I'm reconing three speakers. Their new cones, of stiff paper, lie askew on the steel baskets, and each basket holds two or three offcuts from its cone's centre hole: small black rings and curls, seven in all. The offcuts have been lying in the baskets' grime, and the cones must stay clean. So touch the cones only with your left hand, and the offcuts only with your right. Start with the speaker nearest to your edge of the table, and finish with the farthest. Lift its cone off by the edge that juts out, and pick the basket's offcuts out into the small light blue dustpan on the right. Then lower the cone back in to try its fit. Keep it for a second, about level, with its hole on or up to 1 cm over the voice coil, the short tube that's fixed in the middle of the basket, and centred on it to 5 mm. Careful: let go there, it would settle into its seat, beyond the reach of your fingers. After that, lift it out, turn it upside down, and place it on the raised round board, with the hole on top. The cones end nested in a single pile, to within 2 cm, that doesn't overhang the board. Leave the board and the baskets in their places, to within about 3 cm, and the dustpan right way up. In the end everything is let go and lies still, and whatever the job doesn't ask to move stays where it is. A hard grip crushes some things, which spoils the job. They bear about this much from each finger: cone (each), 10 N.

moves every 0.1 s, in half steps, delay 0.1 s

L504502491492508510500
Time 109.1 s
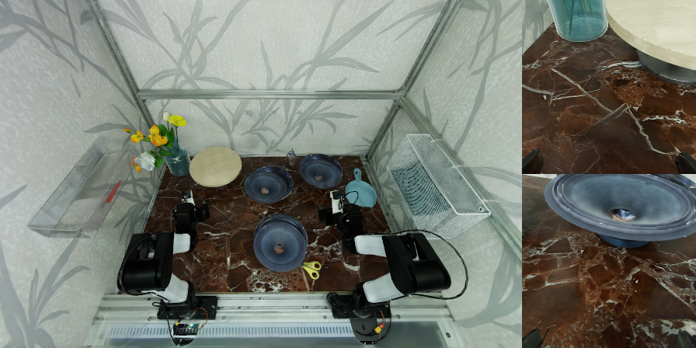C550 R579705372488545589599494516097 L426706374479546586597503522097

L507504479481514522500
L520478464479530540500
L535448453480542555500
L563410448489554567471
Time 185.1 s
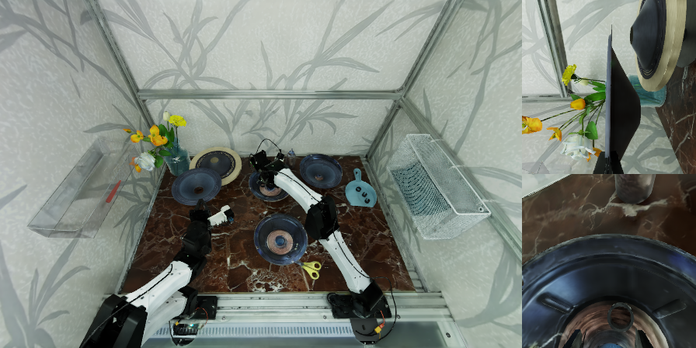C550 R520704409520579558589510456039 L446672359480505598499600495002

R513560507493502494500
R508552502491502494500
R506548499493500496500
R506542499493500496495
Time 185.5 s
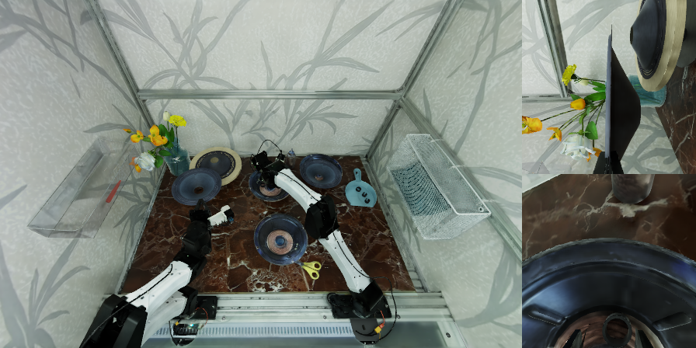C550 R521707409521580557589508456039 L446672359480505598499600495002

R507534497495500497495
R506522501497502497492
R506522501497502497492
R506522499497502497492
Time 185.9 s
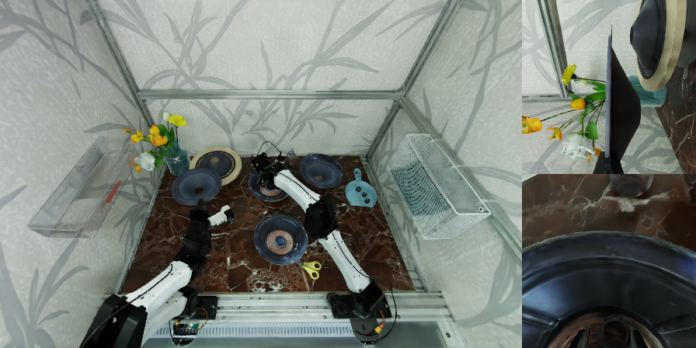C550 R521708409521580556589508456030 L446672359480505598499600495002

R507520497497502497492
R505520497497500497492
R503520497497500497492
R501518496497500497492
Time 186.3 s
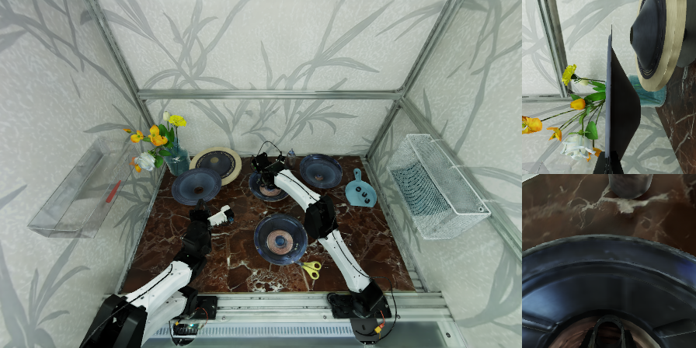C550 R522708410522580556589508455019 L446672359480505598499600495002

R501518496496500499492
R499516496496500499493
R497516495
R497516495
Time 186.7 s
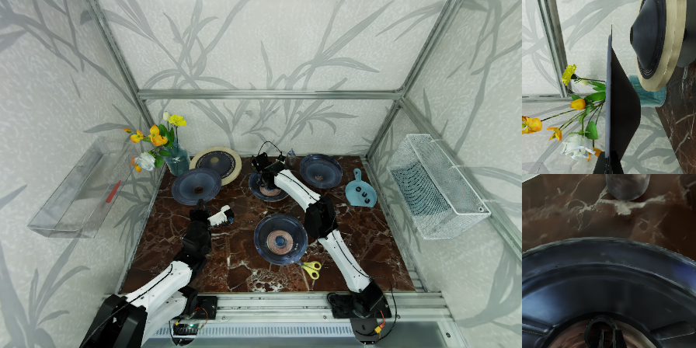C550 R522709410523580556589507455008 L446672359480505598499600495002

R495516495
R495516495
R495516495
R495516495
R495516495
R495516495
R495516495
R495516495
R495516495
R495516495
R495516495
R495514493
R498512489
R498506483494500499500
R497500479494500501500
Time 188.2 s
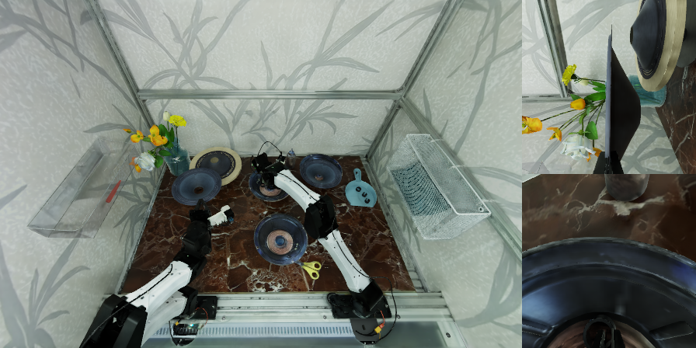C550 R522709410523579557589507455008 L446672359480505598499600495002

R495492474492500500519
R496486470494500501519
R496482472494500501524
R489476477497498503514
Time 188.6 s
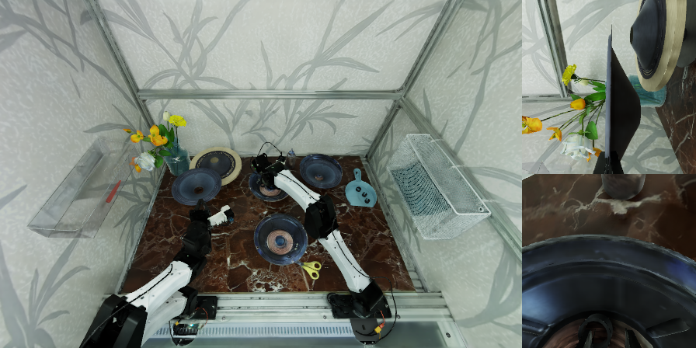C550 R523709409524579556588506454032 L446672359480505598499600495002

R486476480497496503508
R487476483
R489468487
R490468488
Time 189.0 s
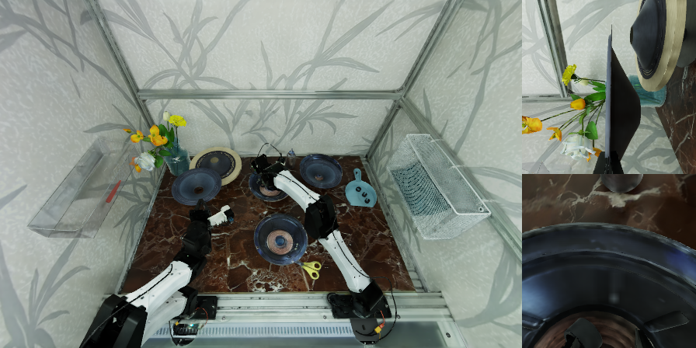C550 R523710408524580555589505454039 L446672359480505598499600495002

R490468488
R490468488
R490470488
R490470488
R493470494
R496474499
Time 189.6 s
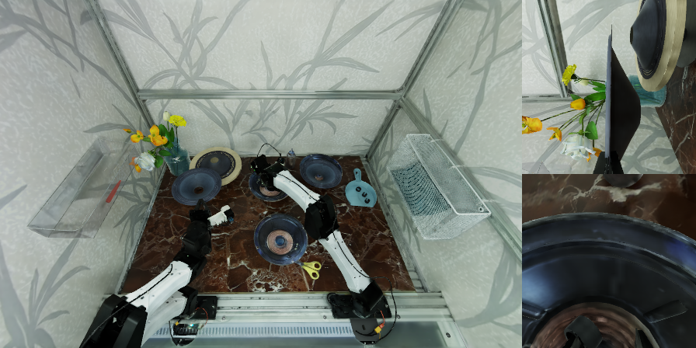C550 R521709405523582553589504455039 L446672359480505598499600495002

R499478506
R502482511506504501500
R501484513506504501500
R501486513508502502500
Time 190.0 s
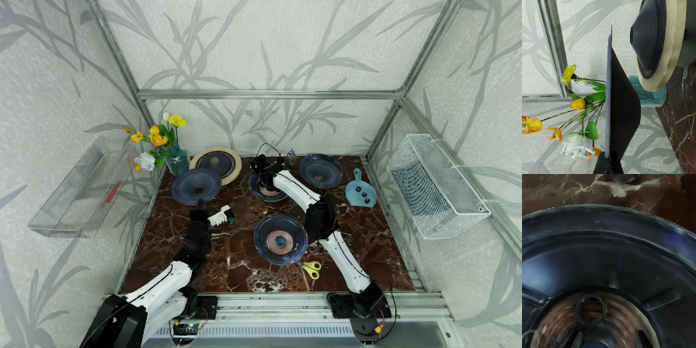C550 R521706405522582554589505455040 L446672359480505598499600495002

R504500509
R507512506
R505502507
R504498509
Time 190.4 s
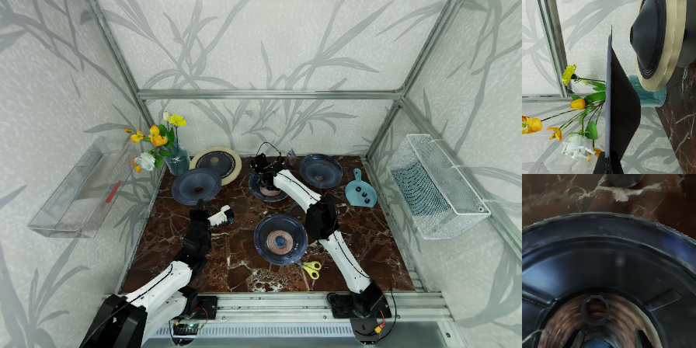C550 R520706405521581554589507455040 L446672359480505598499600495002

R505498505
R503500503
hold
hold
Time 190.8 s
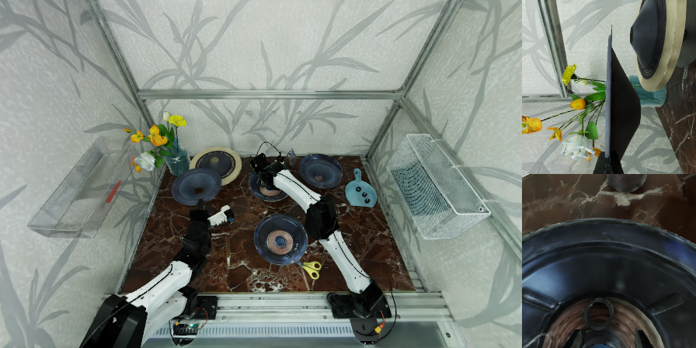C550 R521706406522580555589507455040 L446672359480505598499600495002

hold
hold
R489500504495486503500
R477500509495472505500
R474500508490460508500
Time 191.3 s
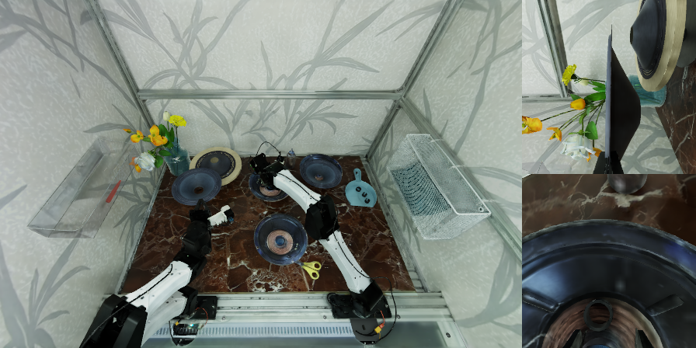C550 R520706406520581556591506458040 L446672359480505598499600495002

R478498505488456510500
R490490506490468508500
R499486506492478506500
R495488503496486507500
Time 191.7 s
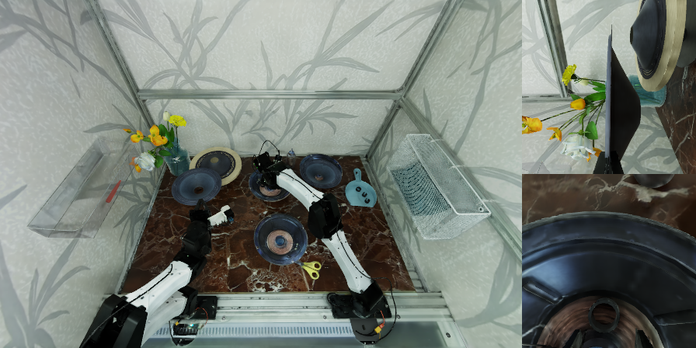C550 R520707407512584553596504472040 L446672359480505598499600495002

R490492500496490507500
R488492499496494507500
R488490499498494508500
R487490501498496508500
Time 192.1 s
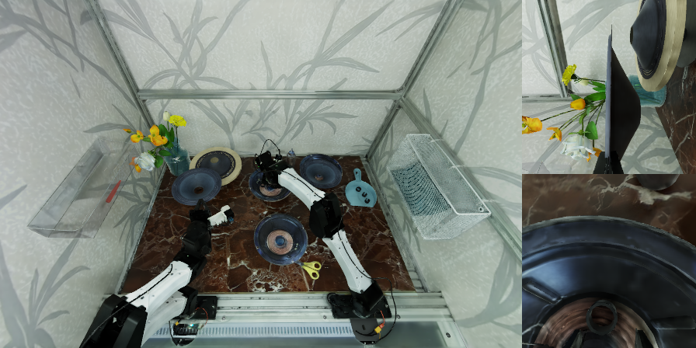C550 R520707407511584553596504474040 L446672359480505598499600495002

R490494500499496506500
R492492500499496506500
R494494501
R496492501
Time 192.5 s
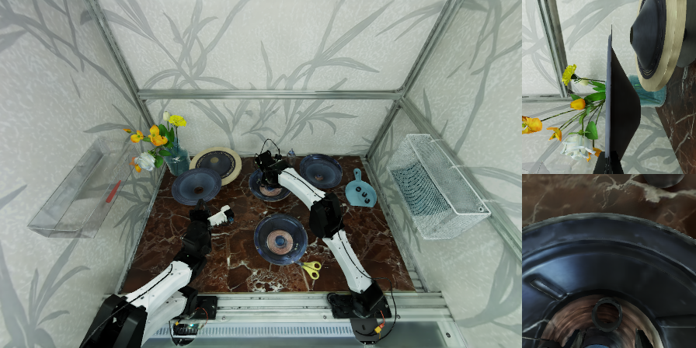C550 R519707407508585552597505476040 L446672359480505598499600495002

R497492503
R500492502
hold
R502502498
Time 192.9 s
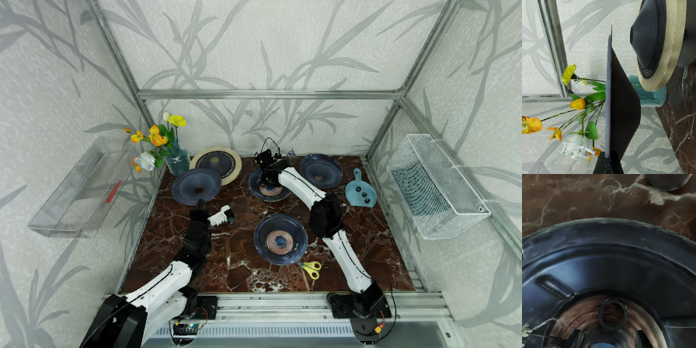C550 R518706407507585553597507476040 L446672359480505598499600495002

R502502498
R502502498
hold
hold
hold
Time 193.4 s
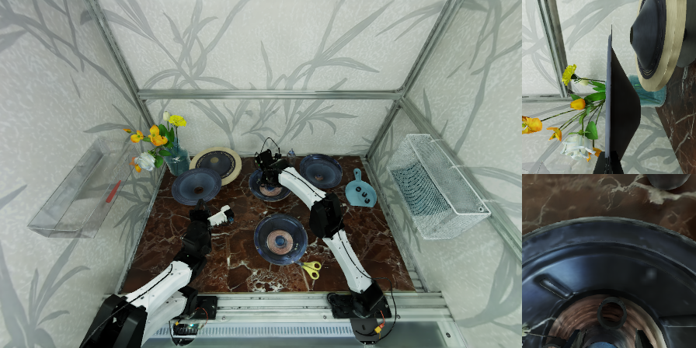C550 R519706407507585552597507476040 L446672359480505598499600495002

R501502504
R499502506502500500500
R499508512
R501520515
R502528519
R501542521
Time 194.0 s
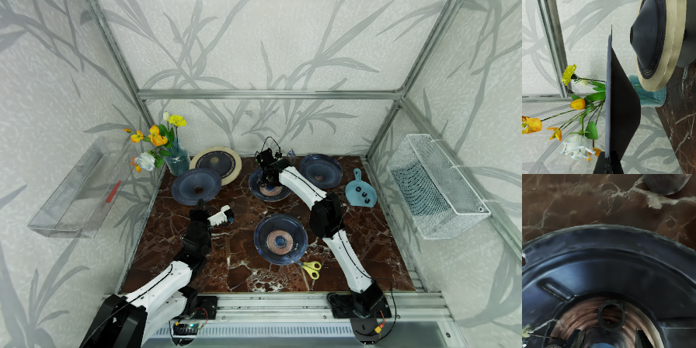C550 R519704408507584554597508476040 L446672359480505598499600495002

R500550516
R499558512
R497558505495500497500
R498560502493500496500
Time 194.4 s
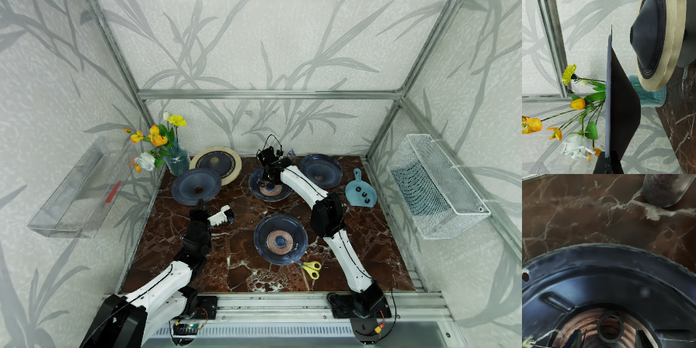C550 R520703411506583555597509476040 L446672359480505598499600495002

R496562499491500496495
R496558499493500496495
R496554499493500496492
R498552498493500496492
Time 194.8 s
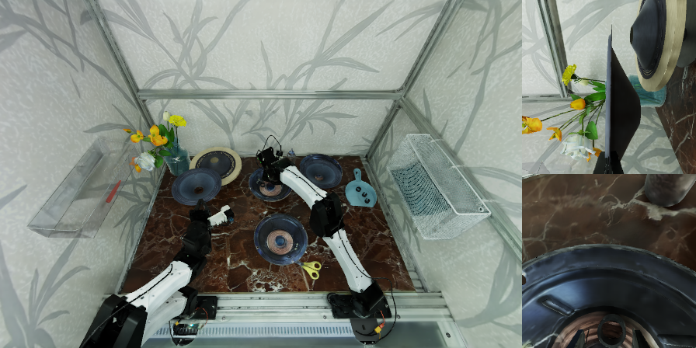C550 R520705411506583555597509476033 L446672359480505598499600495002

R498546498493500496492
R498530498496500499492
R498508500500500500492
R498496502502500502492
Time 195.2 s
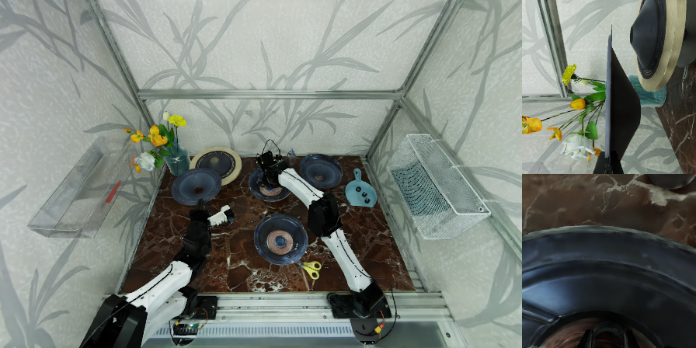C550 R520711410508585552597506475023 L446672359480505598499600495002

R498498500500500500492
R498498498500500500495
R500498498500500500495
R500498498500500500506
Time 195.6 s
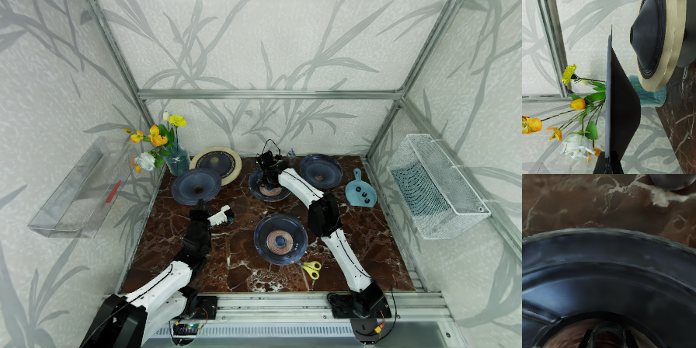C550 R520711411508585552597506475023 L446672359480505598499600495002

hold
hold
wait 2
R504494493498500498500
R507492487495500497500
